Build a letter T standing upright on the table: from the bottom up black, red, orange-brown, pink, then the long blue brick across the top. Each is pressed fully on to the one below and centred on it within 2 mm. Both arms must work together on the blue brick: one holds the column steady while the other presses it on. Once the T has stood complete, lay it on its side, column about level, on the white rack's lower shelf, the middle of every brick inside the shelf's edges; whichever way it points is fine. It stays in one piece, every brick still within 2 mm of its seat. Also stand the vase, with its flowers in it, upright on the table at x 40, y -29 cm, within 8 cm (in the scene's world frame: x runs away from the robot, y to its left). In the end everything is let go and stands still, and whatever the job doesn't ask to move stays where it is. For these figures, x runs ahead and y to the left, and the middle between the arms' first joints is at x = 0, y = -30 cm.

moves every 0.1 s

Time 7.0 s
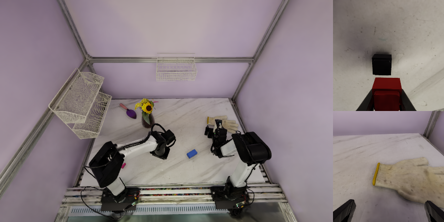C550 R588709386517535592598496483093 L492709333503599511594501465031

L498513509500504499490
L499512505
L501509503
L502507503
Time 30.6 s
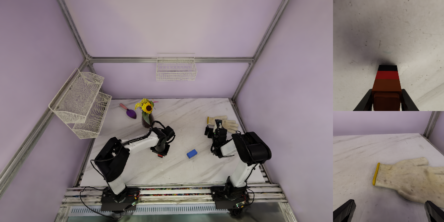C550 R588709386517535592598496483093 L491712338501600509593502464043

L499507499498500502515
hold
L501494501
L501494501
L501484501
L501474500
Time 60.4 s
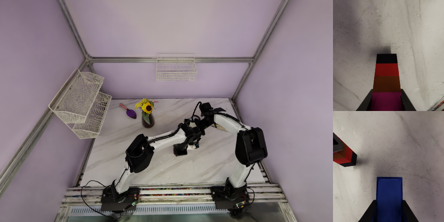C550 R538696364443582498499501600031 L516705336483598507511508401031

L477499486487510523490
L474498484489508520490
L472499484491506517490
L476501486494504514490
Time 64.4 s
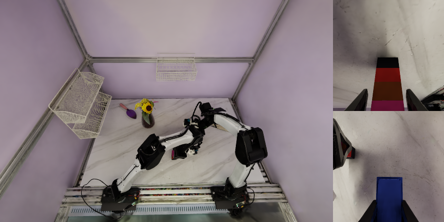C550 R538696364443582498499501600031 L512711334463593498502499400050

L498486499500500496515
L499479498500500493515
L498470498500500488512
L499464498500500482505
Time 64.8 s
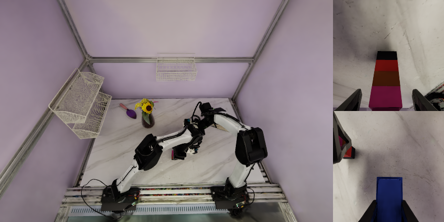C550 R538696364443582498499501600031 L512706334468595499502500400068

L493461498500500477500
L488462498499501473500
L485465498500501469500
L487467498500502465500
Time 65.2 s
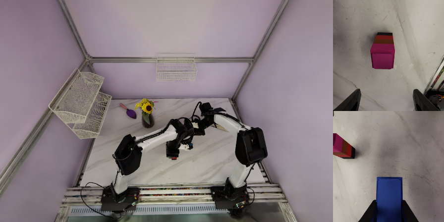C550 R538696364443582498499501600031 L504694332490599499504499400069

L490472500501503463500
L492476502501504462500
L493485503502505461500
L493492504502505461500
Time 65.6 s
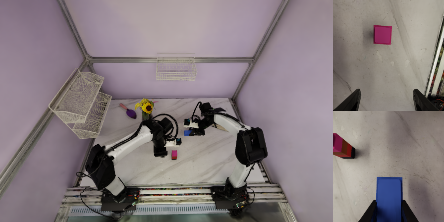C550 R538696364443582498499501600031 L495689331517598498507497400069

L499503506503506460500
L506509508505507459500
L516514509507507458500
L522514511508507457500
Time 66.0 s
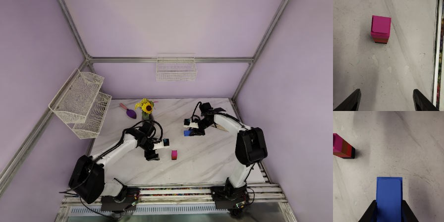C550 R538696364443582498499501600031 L488698329550587496509490401069

L527510513510506456500
L529507515512506456500
L532505516513505456500
L533506516513505456500
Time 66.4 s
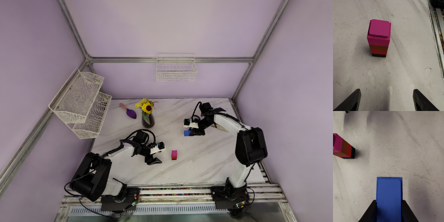C550 R538696364443582498499501600031 L493709329576565497506488401069

L532502516513504458500
L530494516514503459500
L527484517515502462500
L524480515515502465500
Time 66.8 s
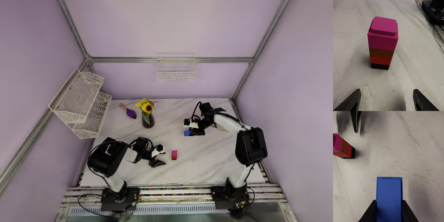C550 R538696364443582498499501600031 L499717331590543499506487401069

L518477511514503472500
L513474508514503478500
L509471505514504484500
L505473503511503489500
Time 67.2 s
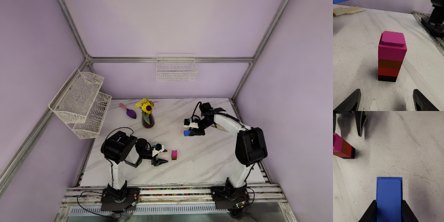C550 R538696364443582498499501600031 L501715334596529503506492401069

L503480499509504492500
L502485497507504494500
L502488497506504495500
L501490497505503496500
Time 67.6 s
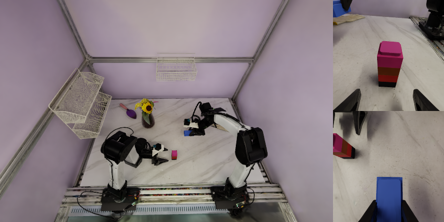C550 R538696364443582498499501600031 L502713334597525502503495400069

L501493499504502497500
L500495499502501498500
L500498500
hold
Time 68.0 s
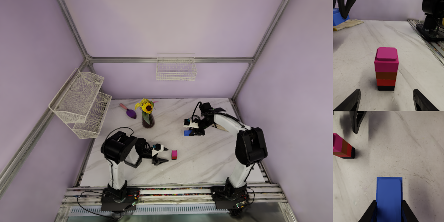C550 R538696364443582498499501600031 L502711333598522501501498400069

hold
hold
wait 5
R493498487 L506506502500501501500
R486495474 L511510503
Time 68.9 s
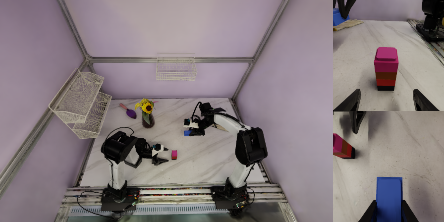C550 R537697363443582498500502600031 L503712333598522500501497400069

R480495462 L519511504500501501489
R474492456 L526508506501500500489
R474493458 L524503508503499499493
R475497460502503501490 L519500510503497499500
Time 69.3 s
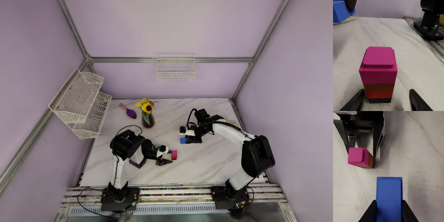C550 R529696349444583496497504600031 L510715332597523496497495400059

R478501464502504501490 L511499510503496499500
R479502467502504500490 L507498510503496499500
R482502476503504501490 L504499509502497500500
R484501482503504501490 L503499508502498500500
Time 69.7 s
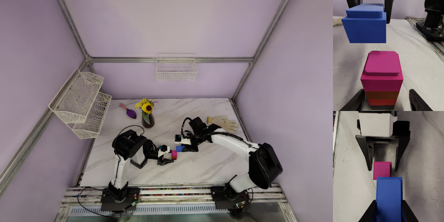C550 R524697338444583495498504600031 L511715333597523498499496400058

R490501491503504501490 L503499507502498500495
R495499498503503501490 L502499506502498500495
R498498501503502501490 L502499506
R499498501503501501490 L502499505
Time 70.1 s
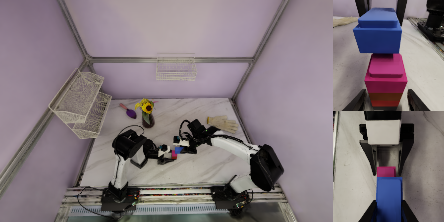C550 R521697335444583497501504600031 L511715334597523499500497400054

R499498500503500501490 L502499503
R499498499503500501490
R499498499 L500500501500500500490
R499498499 L500500501500500500490
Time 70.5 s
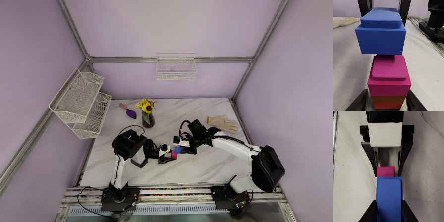C550 R521697335444583499501502600031 L512715334597523500500498400047

L500500500500500500494
hold
hold
hold
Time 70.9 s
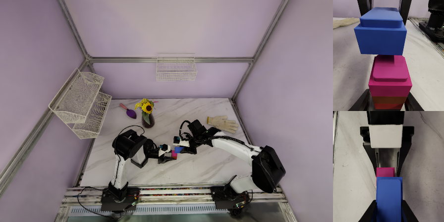C550 R521697335444583499501501600031 L512715334597523500501498400044

L499501500500500500474
L499501500500500500474
L500501499500500500486
L500501499500500500487
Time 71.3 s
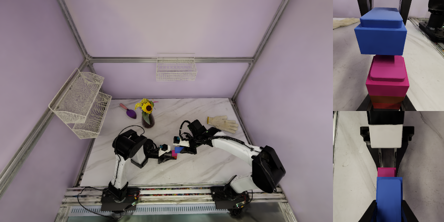C550 R521697335444583499501501600031 L512715335597523500501498400031

L500501499500500500487
L499501500500500500487
hold
hold
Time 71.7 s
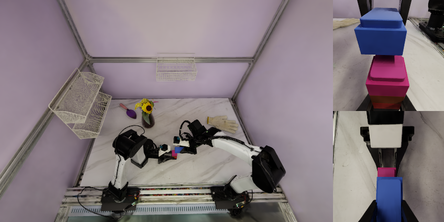C550 R521697335444583499501501600031 L512715335597522500501499400031

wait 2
R494501499
R488502498
R483503498500501501490
R482504501
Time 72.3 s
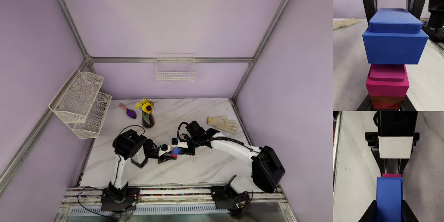C550 R518697333443582499499501600031 L512715335597522500501499400031

R484505504500503500490
R487506505500503500490
R490505505
R492504506
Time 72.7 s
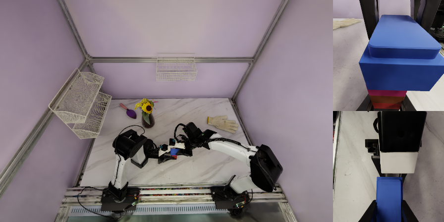C550 R515697333443582500500501600031 L512715335597522500501499400031

R494504506
R496505505
R497504504
R498504504
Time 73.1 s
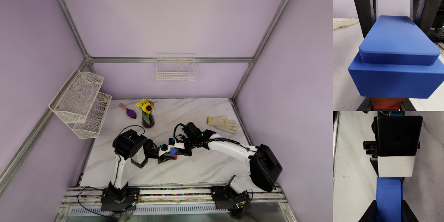C550 R514698333442582500501500600031 L512715335597522500501499400031

R498504504
R498504504
R498503504
R498501503
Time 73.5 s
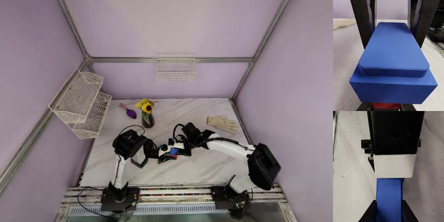C550 R514699334443582500501501600031 L512715335597522500500499400031

R498498503
R499497502
R499497502
R499498502
R499498501
R499498501
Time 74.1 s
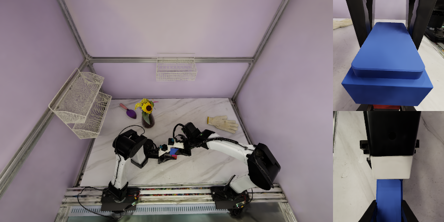C550 R513699334443582500502501600031 L512715334597522500500498400031

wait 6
R500500499
hold
hold
hold
hold
R499500498
R499500498
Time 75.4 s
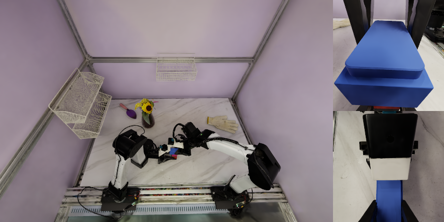C550 R513699334443582500502501600031 L512715334597522500500498400031

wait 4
R500503499499500499490
R501506499
R501507499498500498490
R501508499
R501508499
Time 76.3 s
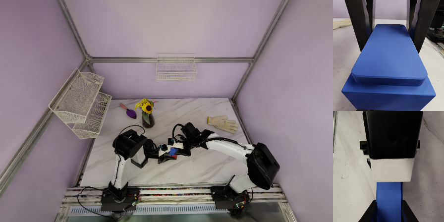C550 R513699334443582500502501600031 L512715334597522500500498400031

R500507499
R500508499
R500509499498500498490
R501511498497500497490
R501514498497500496490
R501514498496499496490
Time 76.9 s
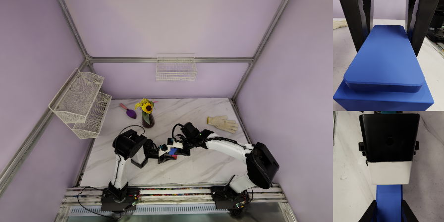C550 R512699334443582500502501600031 L512715334597522500500498400031

R502515497496499496490
R505514497496500496490
R506515497497500495490
R506515497497500495490
R506515497497500495490
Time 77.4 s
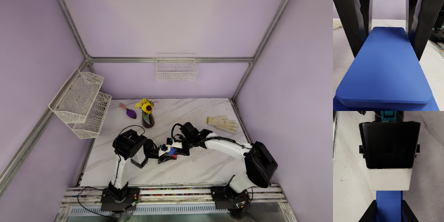C550 R511699334442582499501502600031 L512715334597522500500498400031

R507514497497501495490
R507514497498501495490
R508514497498501495490
R508514497498501495490
R508514496498501495490
R508514497498501495490
R508514497498501495490
R508514497498501495490
R508514497498501495490
R507503497500501498490
R507494498502501500490
R506494498
R506495498
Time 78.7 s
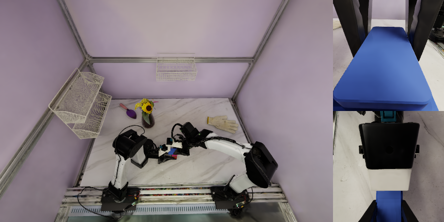C550 R511699334442582499501502600031 L512715334597522500500498400031

R507496499
R508496500
R508496500
R507496499
R507496498
R507496498
R505496498
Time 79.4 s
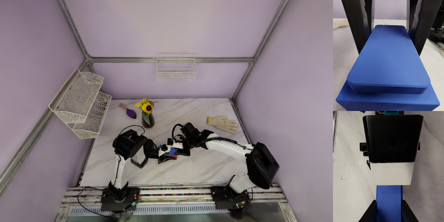C550 R513699334443582500502501600031 L512715334597522500500498400031

R503496500
R500496500
R499496501
R498496501
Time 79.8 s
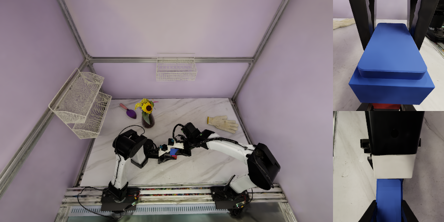C550 R514699334444583500502501600031 L512715334597522500500498400031

R497496501
R497497501
R497497501
R497497501
R497497501
R497497501
R496498500
R496498499
R496499499
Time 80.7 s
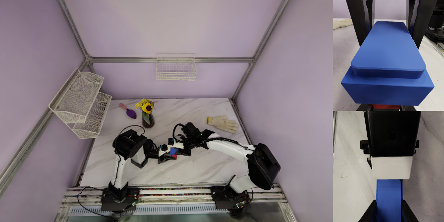C550 R513699334443582500502501600031 L512715334597522500500499400031

R497499498
R498499499
R498500498
R498500498
R498500498
hold
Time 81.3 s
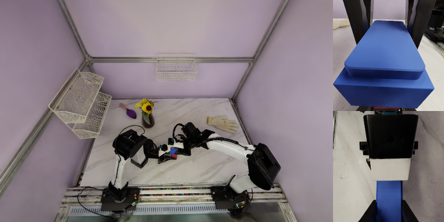C550 R513699334443582501502500600031 L512715334597522500500499400031

hold
hold
hold
hold
hold
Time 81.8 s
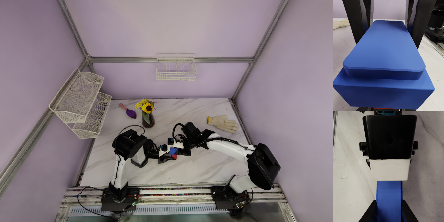C550 R513699334443582501502501600031 L512715334597522500500499400031

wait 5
R500504499499500499490
R501506499498500498490
R501506499
R501507500
R501508500498500498490
R501509500498500497490
R501509500498500497490
R501510500498500497490
R501510500497500497490
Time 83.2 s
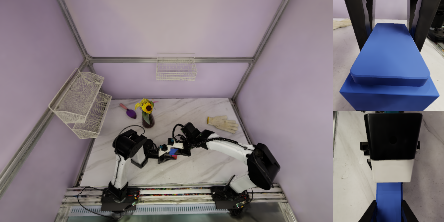C550 R513699334443582500502501600031 L512715334597522500500499400031

R501512500497500497490
R501514499497500496490
R501514499497500496490
R502515499496500495490
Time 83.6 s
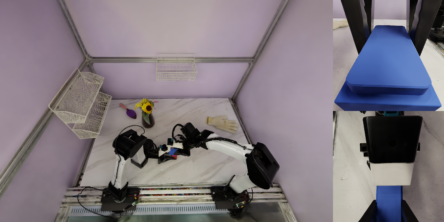C550 R512699334442582500501501600031 L512715334597522500500499400031

R503515499496500495490
R504514498496500495490
R505514498496500495490
R505514498496500495490
R504514498496500495490
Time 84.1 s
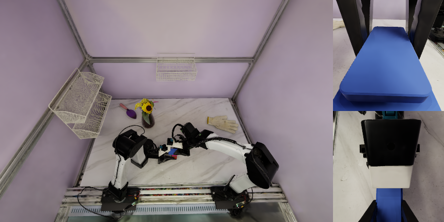C550 R511699334442581499501502600031 L512715334597522500500499400031

R505514498496501494490
R507514498497501494490
R509514498498501494490
R509514498498501494490
R509514497498501493490
R509514498498501493490
R509514498498501494490
R508513498498501494490
R508503499501502496490
R507493499503502499490
R507494499503501499490
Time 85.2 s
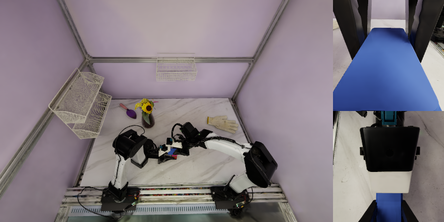C550 R511699334441581498500502600031 L512715334597522500500499400031

R507495499502501498490
R507495500
R508496501
R507496501
R507496501
R506495500
R506495500
R506495500
R506495501
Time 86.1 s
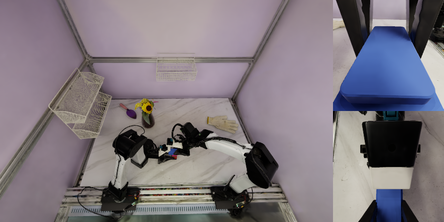C550 R512699334442582499501502600031 L512715334597522500500499400031

R505496500
R503496501
R500496503
R499496504
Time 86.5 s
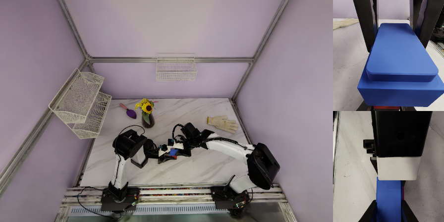C550 R513699333444583498501503600031 L512715334597522500500499400031

R498496504
R498496504
R497496503
R497497502
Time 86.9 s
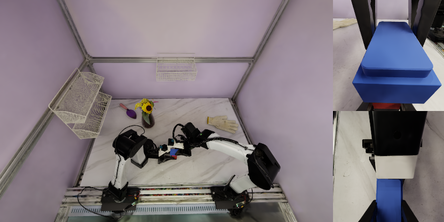C550 R514699333444583499501502600031 L512715334597522500500499400031

R497498502
R497498502
R498499501
hold
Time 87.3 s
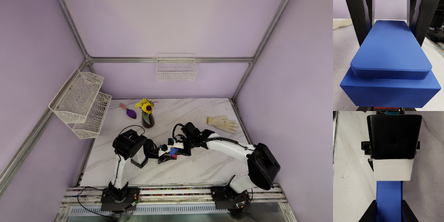C550 R513698334443582500501501600031 L512715334597522500500499400031

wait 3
R500503499499500499490
R500507499498500498490
R500507499
R500508499498500498490
R500509499497500498490
R500509499497500498490
R500510499497500498490
